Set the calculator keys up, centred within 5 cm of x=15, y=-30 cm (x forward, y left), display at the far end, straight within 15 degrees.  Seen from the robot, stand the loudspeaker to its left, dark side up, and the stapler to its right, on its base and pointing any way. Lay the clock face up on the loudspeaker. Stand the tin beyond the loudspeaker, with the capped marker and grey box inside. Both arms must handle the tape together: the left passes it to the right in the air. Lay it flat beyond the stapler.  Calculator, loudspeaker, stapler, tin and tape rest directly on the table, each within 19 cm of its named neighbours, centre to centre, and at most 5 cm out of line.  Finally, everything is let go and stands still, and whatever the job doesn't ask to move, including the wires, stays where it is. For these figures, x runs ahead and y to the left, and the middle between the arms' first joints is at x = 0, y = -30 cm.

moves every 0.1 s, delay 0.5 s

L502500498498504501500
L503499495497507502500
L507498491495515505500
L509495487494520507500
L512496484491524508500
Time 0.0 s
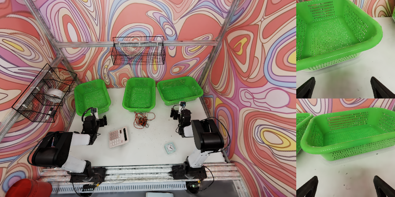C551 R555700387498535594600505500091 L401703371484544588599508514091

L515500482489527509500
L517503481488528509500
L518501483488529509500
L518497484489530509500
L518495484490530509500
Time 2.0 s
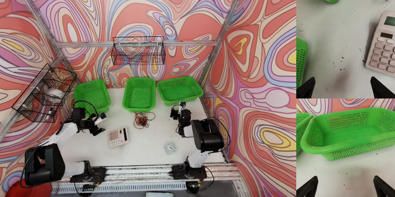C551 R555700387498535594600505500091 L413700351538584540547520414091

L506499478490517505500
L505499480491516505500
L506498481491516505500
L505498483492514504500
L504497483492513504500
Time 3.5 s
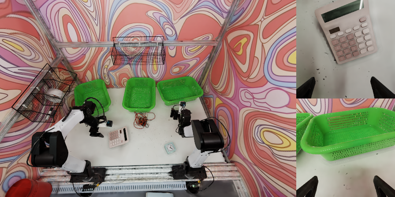C551 R555700387498535594600505500091 L421699340534594500492503400091

hold
hold
hold
hold
hold
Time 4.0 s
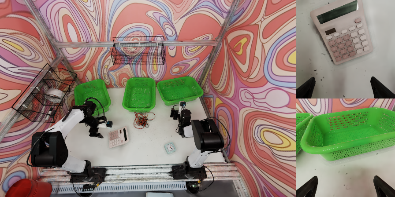C551 R555700387498535594600505500091 L421698339534594496490500401091

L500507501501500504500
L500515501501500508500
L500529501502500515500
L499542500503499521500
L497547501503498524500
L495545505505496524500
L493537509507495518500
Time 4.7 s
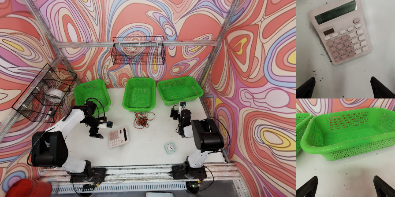C551 R555700387498535594600505500091 L422699338533594495488499401091

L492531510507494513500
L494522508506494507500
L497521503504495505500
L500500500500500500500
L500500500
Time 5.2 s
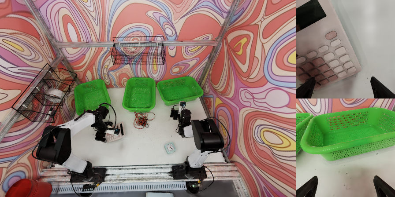C551 R555700387498535594600505500091 L424713336509599493482495402091

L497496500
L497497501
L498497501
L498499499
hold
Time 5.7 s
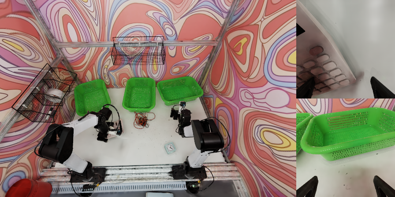C551 R555700387498535594600505500091 L424716338503600497483498401091

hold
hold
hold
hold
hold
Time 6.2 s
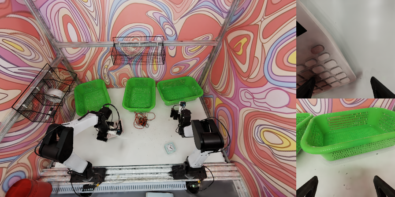C551 R555700387498535594600505500091 L424715338503600497482497402091

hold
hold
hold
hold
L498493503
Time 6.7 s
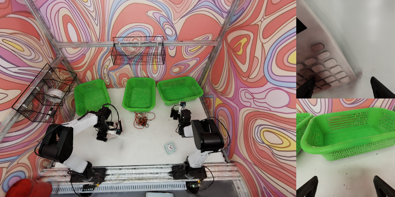C551 R555700387498535594600505500091 L423715338504600496483497402091

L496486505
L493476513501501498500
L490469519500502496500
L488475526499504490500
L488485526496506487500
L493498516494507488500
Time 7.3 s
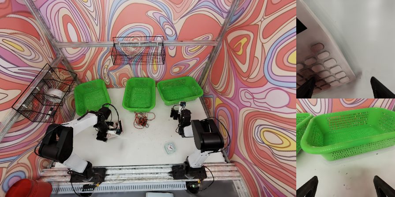C551 R555700387498535594600505500091 L423714338504600496483497401091

L497502510493509488500
L500500509495509488500
L500498512496508489500
L499500511497506490500
L500501507497505492500
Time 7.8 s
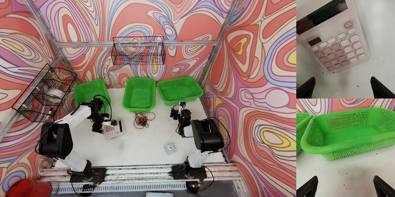C551 R555700387498535594600505500091 L417704350513599499484501401091

L502501502497504494500
L502501503497503494500
L501501504497503494500
L500502506496503494500
L500502505496503494500
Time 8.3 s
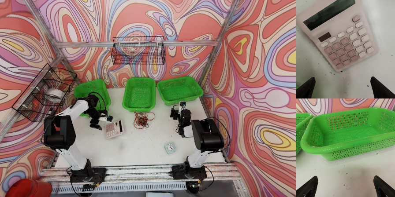C551 R555700387498535594600505500091 L415704355525597494477500403091

L501502502497502496500
L502502498497502497500
L503502496497501498500
L503502497497501498500
L502503498
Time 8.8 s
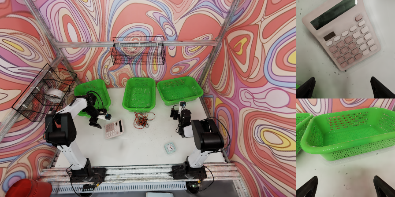C551 R555700387498535594600505500091 L414703358531595493474501404091

L502503498
L502503498
L501502499
hold
hold
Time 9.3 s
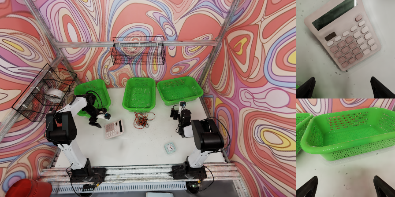C551 R555700387498535594600505500091 L414703359533594491472501404091

hold
hold
L500504500502502504500
L500508500503504507500
L500517499506508513500
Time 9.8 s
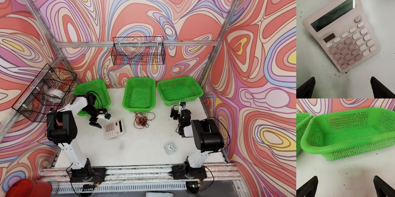C551 R555700387498535594600505500091 L414704359534593489472499404091

L500525498508512519500
L499527500511514523500
L497523506514515524500
L493519511515512521500
L492516513515509518500
L492515512512506513500
L494514509509503510500
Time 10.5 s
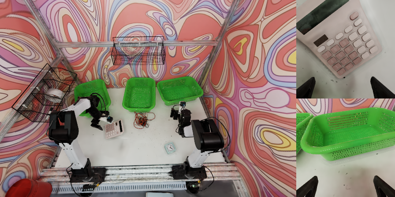C551 R555700387498535594600505500091 L416710356525596487465496406091

L499508507507502507500
L503506503506501505500
L506504495504499504500
L508502488503496504500
L510502477503490504500
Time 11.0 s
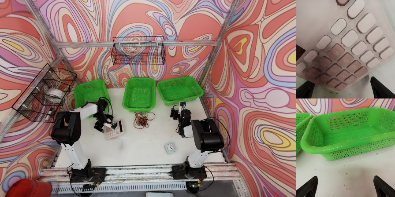C551 R555700387498535594600505500091 L416719356505600493453496412091

L512502466502486503500
L513501459501483503500
L512501459500480503500
L513502461500479503500
L513502462501478503500
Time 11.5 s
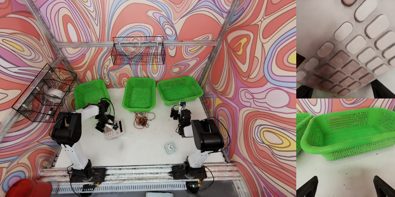C551 R555700387498535594600505500091 L418721355503600498454500411091

L514502461501477502500
L514502460500476502500
L515502462500475502500
L517502463500474502500
L518502463500473502500
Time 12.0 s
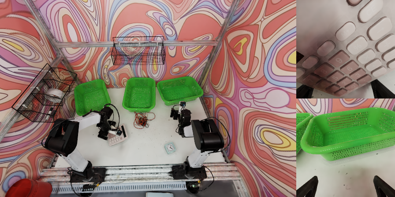C551 R555700387498535594600505500091 L424720342502600498470499405091

L519502463500473501500
L521502464500472501500
L522502466500472501500
L524502468500471501500
L524502470500471500500
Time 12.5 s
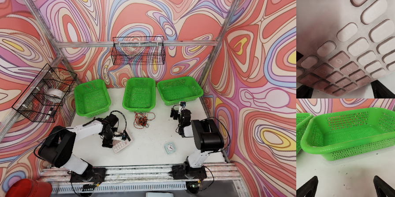C551 R555700387498535594600505500091 L432720328501600499493499400091

L526502472500470500500
L528502475501470500500
L531501479501470500500
L534501482501471500500
L537501486501471499500
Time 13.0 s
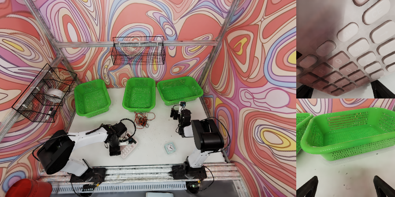C551 R555700387498535594600505500091 L443720316500600499520499402091

L536501489501473498500
L528501494502479498500
L524501497503482498500
L523501498503484498500
L523501499503486498500
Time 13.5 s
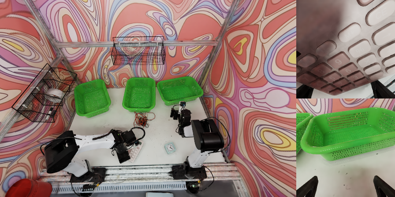C551 R555700387498535594600505500091 L456720306497600498549499413091

L521501501503488498500
L518501502503490498500
L516501502504492498500
L516501502504493498500
L516501502504494498500
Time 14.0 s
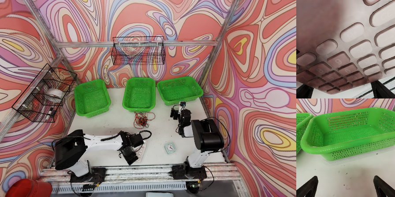C551 R555700387498535594600505500091 L465720304497600497566500425091

L516501502504494498500
L513501503504495498500
L509501503504496498500
L507501503504497498500
L506501503504498498500
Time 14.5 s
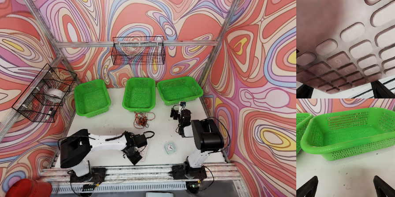C551 R555700387498535594600505500091 L469720303497600496572500431091

L506501503504499498500
L506501504504499498500
L506501504504499498500
L505501504503499498500
L504501503503500498500
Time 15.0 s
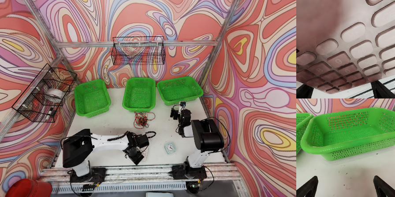C551 R555700387498535594600505500091 L471720303497600496575500434091

L503501503
L502501503
L501501503
L499501502
L499501502
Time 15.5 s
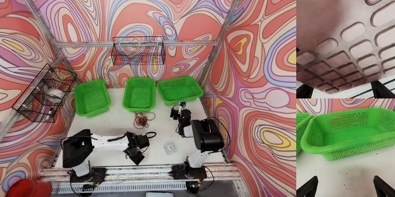C551 R555700387498535594600505500091 L472720303498600497576500435091

L501501501501498500500
L503501500501495500500
L507500498501489500500
L509499496500485500500
L512499496500482501500
L512498496499481501500
L508498497499485501500
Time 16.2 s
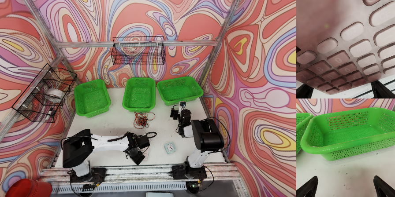C551 R555700387498535594600505500091 L473720303499600498576500435091

L505498498499488502500
L505498499499489502500
L506498500499490502500
L504498499499492502500
L503498499498493502500
